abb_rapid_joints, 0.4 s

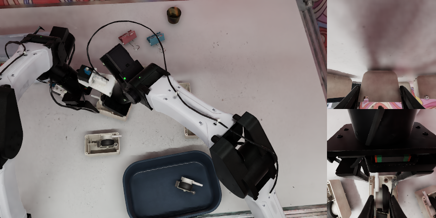R joints 46 129 106 -38 -15 -22, 359 116 83, 17 51 -84, 95 -32 0, 21. L joints -9 126 94 -64 35 -79, 373 151 38, -17 -55 -81, 96 -30 0, 56. Camera 10 -15 878, 38 -2 -93, 1 -100 2
T_ROB_R: MoveAbsJ [45.5,128.8,106.2,-38.2,-14.6,-22.4], vmax, fine, tool0;
T_ROB_R: g_MoveTo 20.9;
T_ROB_L: MoveAbsJ [-8.5,126.5,93.7,-64.1,34.5,-78.7], vmax, fine, tool0;
T_ROB_L: g_MoveTo 55.8;

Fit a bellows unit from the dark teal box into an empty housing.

T_ROB_R: MoveAbsJ [46.4,129.0,101.3,-33.5,-13.8,-21.2], vmax, fine, tool0;
T_ROB_R: g_MoveTo 11.1;
T_ROB_L: g_MoveTo 48.4;
